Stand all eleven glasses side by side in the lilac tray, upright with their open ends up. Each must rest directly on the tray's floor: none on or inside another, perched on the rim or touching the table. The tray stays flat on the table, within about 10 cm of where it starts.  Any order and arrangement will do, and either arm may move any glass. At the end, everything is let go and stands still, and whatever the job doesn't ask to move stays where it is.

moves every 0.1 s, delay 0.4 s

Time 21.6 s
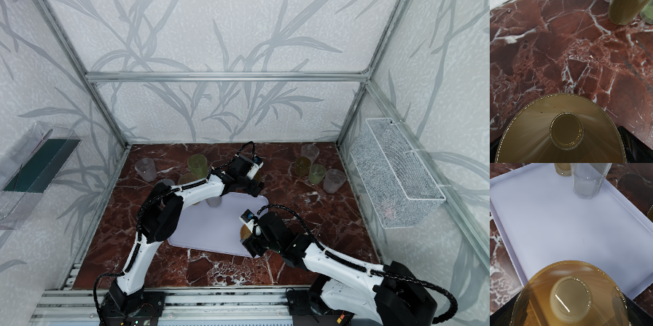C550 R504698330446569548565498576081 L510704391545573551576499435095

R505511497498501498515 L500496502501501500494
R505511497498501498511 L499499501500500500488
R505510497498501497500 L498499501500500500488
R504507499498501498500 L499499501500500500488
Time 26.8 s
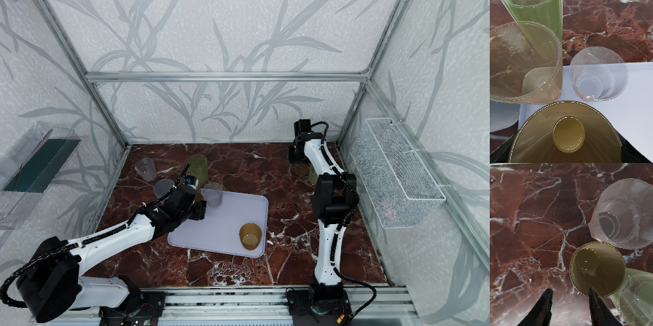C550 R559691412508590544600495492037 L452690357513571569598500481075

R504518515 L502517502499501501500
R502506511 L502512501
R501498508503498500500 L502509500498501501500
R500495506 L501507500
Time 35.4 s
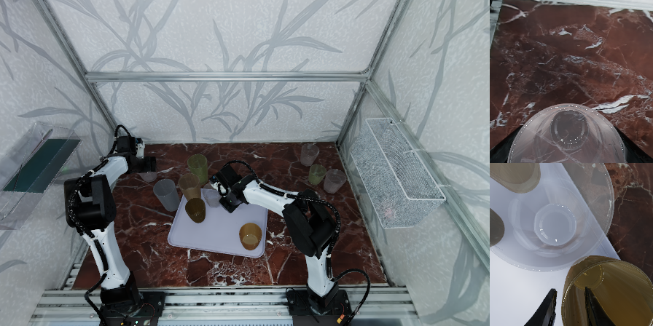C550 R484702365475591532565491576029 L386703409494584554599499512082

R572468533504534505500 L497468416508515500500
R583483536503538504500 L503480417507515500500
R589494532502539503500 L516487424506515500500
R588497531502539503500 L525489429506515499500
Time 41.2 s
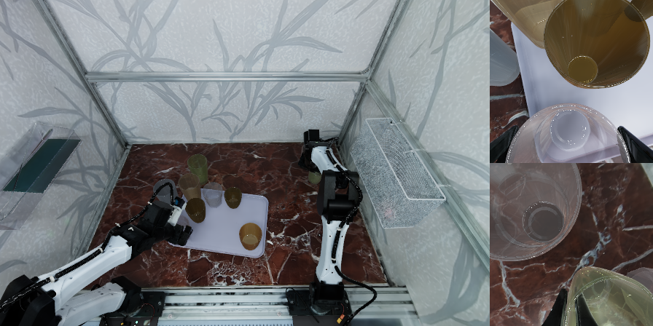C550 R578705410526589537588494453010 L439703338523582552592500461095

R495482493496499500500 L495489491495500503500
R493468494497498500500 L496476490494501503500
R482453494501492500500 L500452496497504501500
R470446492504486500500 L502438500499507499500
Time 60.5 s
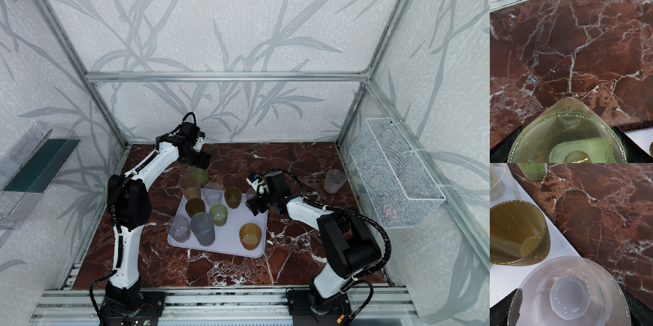C550 R510702370453571553573498568094 L449691406512590541596500471082

R504483491494500498500 L501470493501499500500
R504461495496501498500 L510450492506498498500
R503441498499502500500 L520435490511498496500
R510432506502507501500 L532427482511497496500
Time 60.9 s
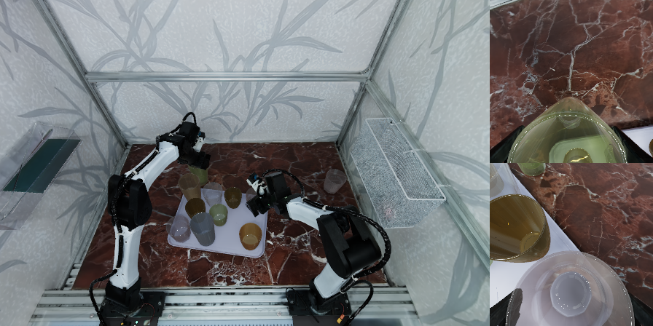C550 R511703368454573550574500568094 L449691405512592538596500471082

R518435510503512501500 L544417474512498495500
R536455514502521500494 L554417468512498494500
R552469519501528500494 L556425463511497494500
R567484521501535499488 L554442455508496495500
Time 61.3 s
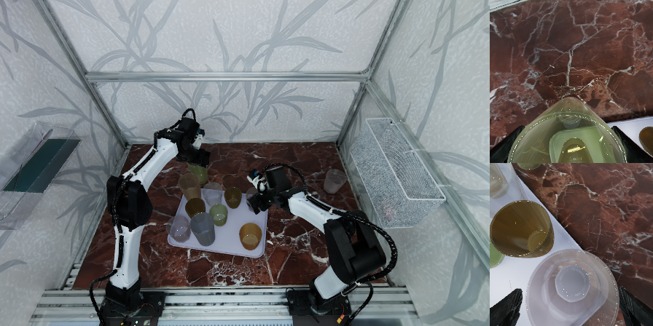C550 R512694368456575549574501567094 L451685403512592538596499471082

R574490524502538499488 L553454450507496495500
R578492524502540499488 L545466441504496496500
R580495522502540499488 L539466434503496496500
R580499521502541499488 L530465430503497496500
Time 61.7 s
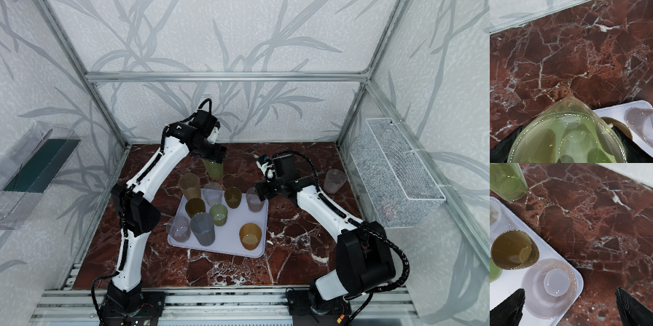C550 R521682374466574558586500551087 L471666395519587545594497467082

R579502522501541499488 L526465430504497496500
R578502523501541498488 L519483443503497497500
R578498524502541498488 L516500458503497497500
R574497522503538497488 L509525478502497499500
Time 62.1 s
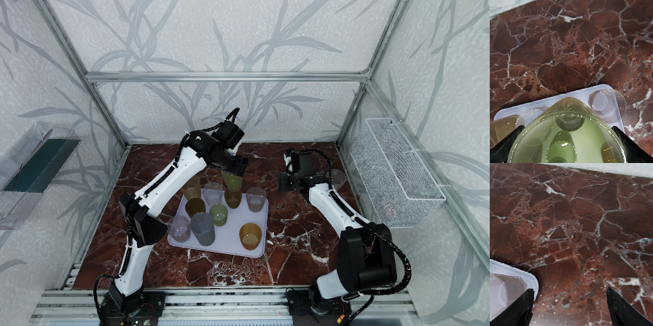C550 R546683380493575565599498513069 L491662375521588543593496463082

R570499520502536497488 L506539496503496500500
R556501516501528498488 L502537504504496499500
R544501513501521498492 L502529505505496497500
R527498508501513498500 L501511505506497496500
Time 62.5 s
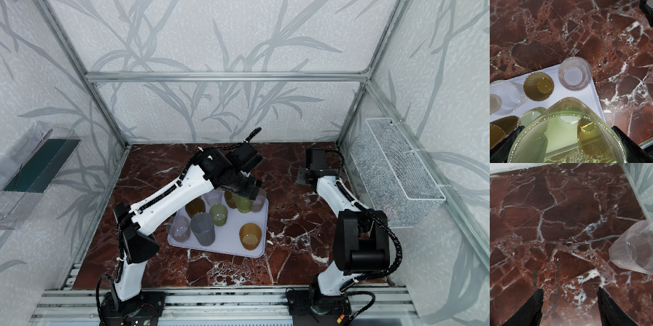C550 R570688387521577561596496472051 L500663353521590538591496458082

R515495505501507499500 L499498504507497496500
R508493503501503499500 L501485505507497495500
R506491503 L501480505508497495500
R506491502 L501478504507497495500
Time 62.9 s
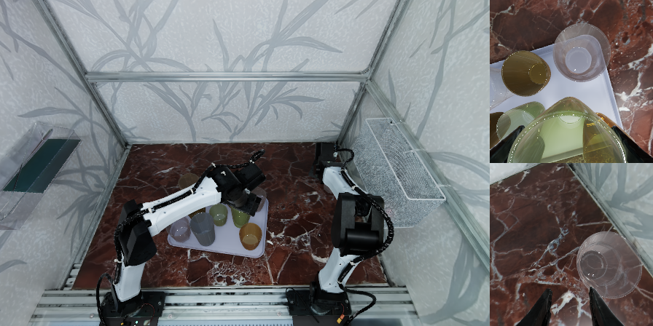C550 R586691392537577552585495447038 L498683351513594532591501458082

R506492502 L500478504507497495500
R506492502 L500479504507497495500
R505493502 L500479504507497495500
R503495501 L500481503506497496500
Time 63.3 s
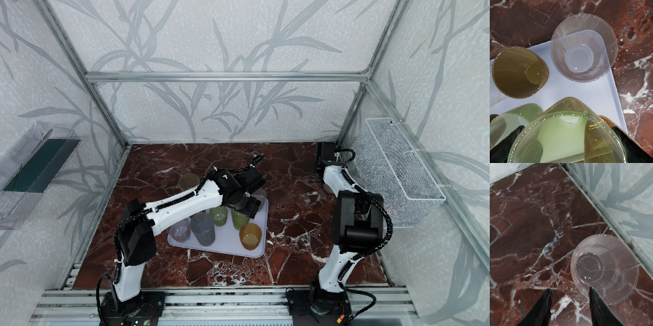C550 R588692392538577551583495445037 L498687351513594532591501458082

R501498500 L499487503504498497500
L499496502
L500502501
L500504499
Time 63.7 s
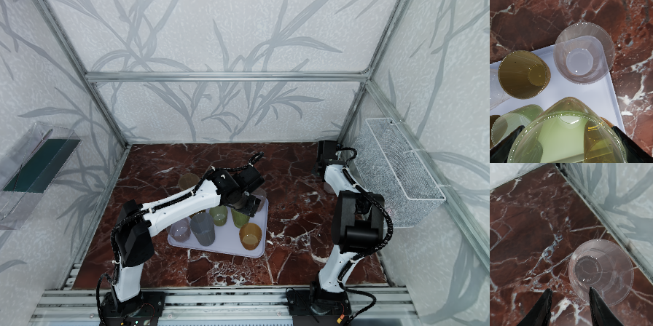C550 R589690393539576552583495444037 L498683351515593535592500460082

L500503499
L500503499
L500503500
L500503500
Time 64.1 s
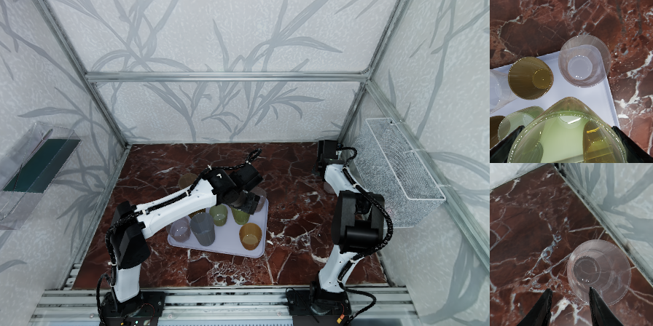C550 R589689393540576551582495444037 L498680352516591538592499462082

L500503500
L501503499
L501502499
L501502500
hold
R505507510502500499500 L504512503501500499506
R509514519503499499500 L508521505502500497500
R514523523 L506527504502500499500
R517526523 L504524503501500499500
R514521519502499500500 L503516503501500499500
R510515517502499500500 L501514503
R504505512 L501510501500500501500
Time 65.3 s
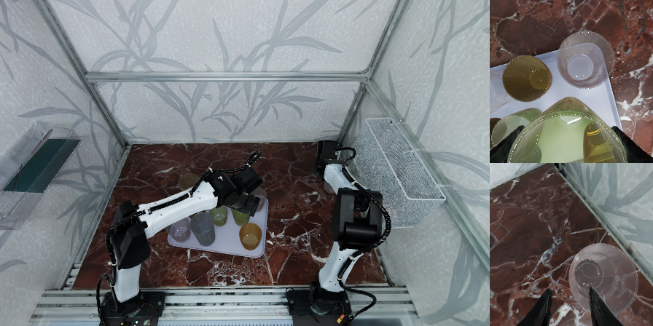C550 R590693395541576551582494443037 L498685352516591538592500462083

R501500507502498501500 L501506501
R500499504 L500505500
R500499503 L499505500
R500500503 L500505500
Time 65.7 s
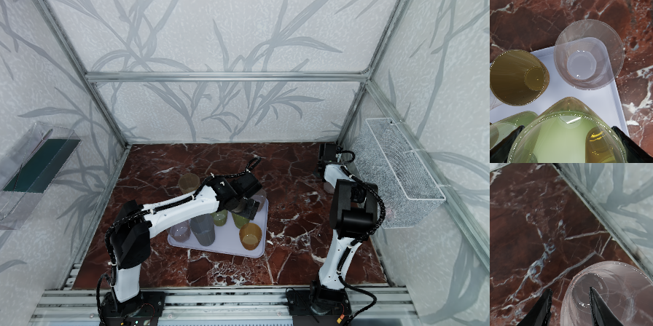C550 R595701400542576549581493442037 L498690352517591538592499462083

R499500502 L500505500
R499500502501498501495 L499505501499500501514
R499500502501499501495 L499505501499500501513
R499500502500499500492 L500504500499500501509
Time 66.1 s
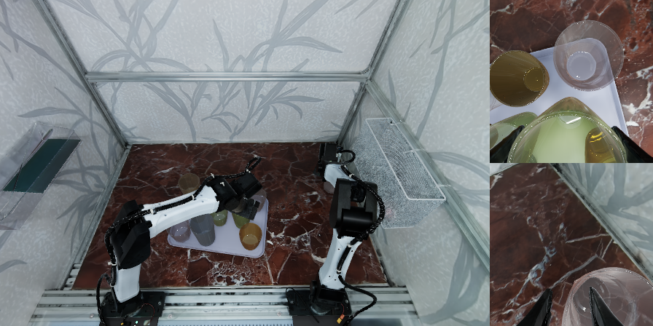C550 R595701400542576550581494442037 L498690352517591538592499462083

R499500501500499500492 L500502499
R500500500500500500492
R500500500500500500492
R500500500500500500492
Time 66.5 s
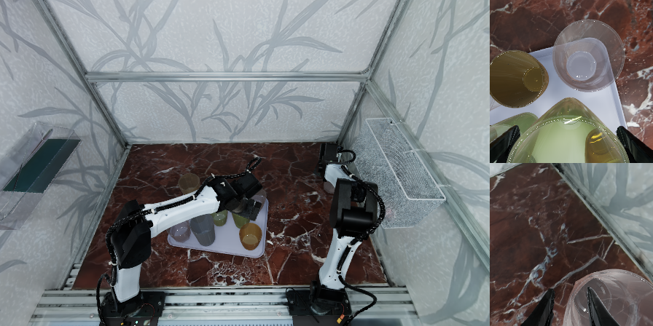C550 R595701401541576551582495443032 L498691352516591538592500462094

R500500500500500500492
R500501499500500500492
R500501499500500500493
R500501499499500500495
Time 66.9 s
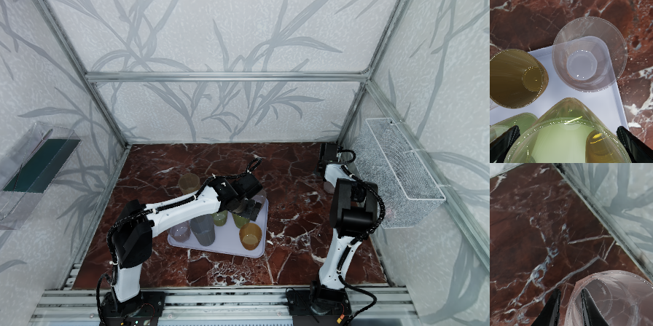C550 R595701401540576551582495443020 L498692352516591538592500462095

R500501499499500500495
R500501499499500500495
R499501495497500501506 L499498498500500501500
R498501492496500501500 L496498497499500502500
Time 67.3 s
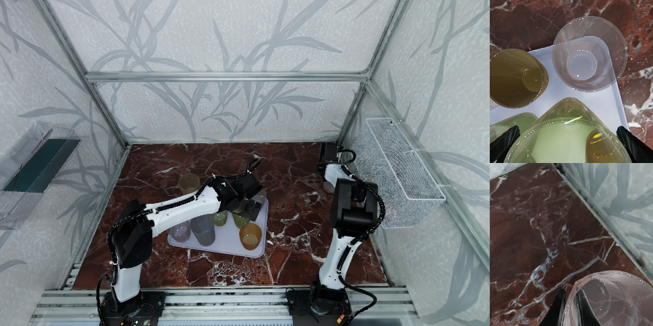C550 R595701401540576552582495443013 L498692352516591538592500462095

R496486490495499501500 L493490495498500503500
R494472489494498501500 L490482495497500504500
R481454485497492501500 L491466495498501504500
R470437484501486500500 L491456495498501503500
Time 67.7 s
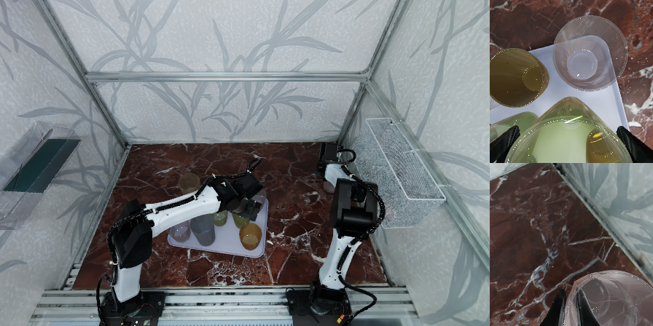C550 R595701401540576552582494444012 L498692352515591537592500462095

R451434473504478500500 L491451498501502501500
R434441465504471500500 L490452501502503499500
R422459453501468500500 L480463503505505498500
R421473448498467500500 L470468507508506495500
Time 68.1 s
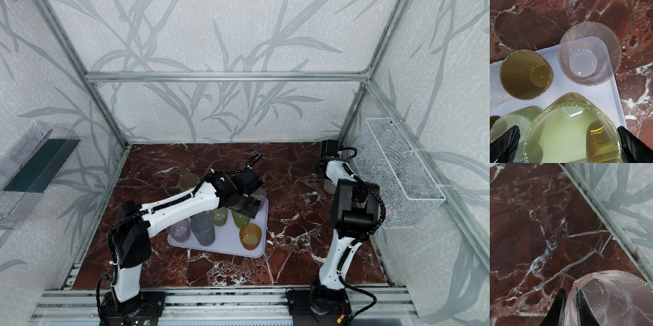C550 R593695398537580548585493447012 L497681352515592537592501462095

R422477447497468500500 L451478507510506494500
R424477447498469500500 L442483507512507491500
R425474447499469499500 L439489506512508491500
R427475446499469499500 L440493505512509491500
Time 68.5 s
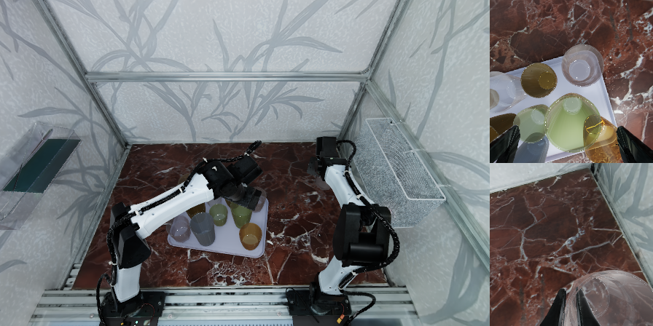C550 R572678386520577560596495474012 L494670353517590540591501459095

R428475446499470499500 L444496505512509492500
R430477446499470499500 L446499503511509493500
R431476446499470499500 L456499503509507494500
R431472448500471500500 L465499503508505495500
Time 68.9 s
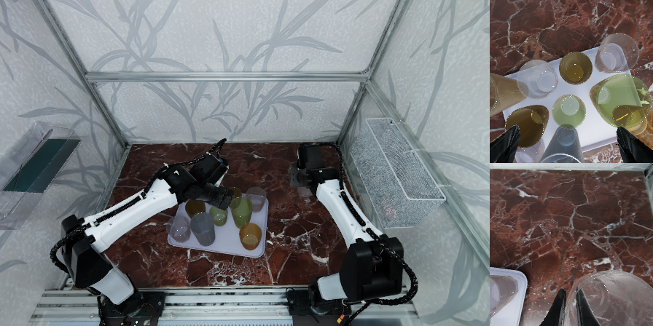C550 R550671373502578563600495503012 L473669353520587545590501457095

R431466450502471501500 L482498502506504495500
R431464451502471502500 L491498501504503496500
R431465450502470502500 L499497501504503496500
R430467451502470502500 L501496500504502497500
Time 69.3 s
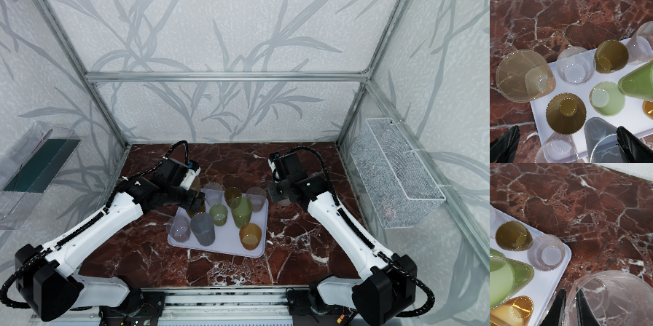C550 R525665357482579558593495536012 L452671353523583550590501457095

R428473454502470502500 L502496500503502497500
R428476456503471504500 L502495500503502497500
R440492468505478506500 L502495500503502497500
R450506477506483508500 L502495500503502497500
